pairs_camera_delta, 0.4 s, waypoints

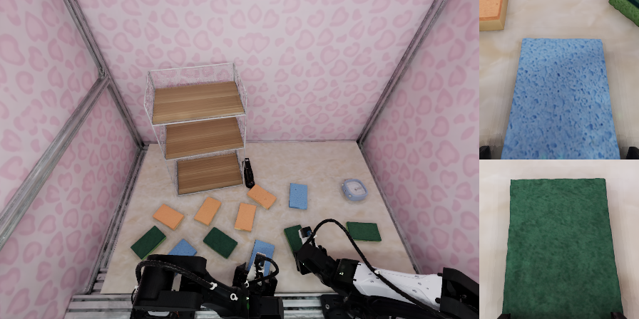R 232 340 862, -16 1 99, 97 -20 16, 57. L 63 390 820, 25 -19 95, 95 23 -20, 92. Camera 894, -1 -64 -77

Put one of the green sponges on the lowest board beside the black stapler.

R: position x=+0 y=+0 z=+0 rotation rx=+0.0 ry=+0.0 rz=-0.1 grip=-40 | L: position x=+0 y=+4 z=+4 rotation rx=-0.2 ry=+0.3 rz=+0.3 grip=+1
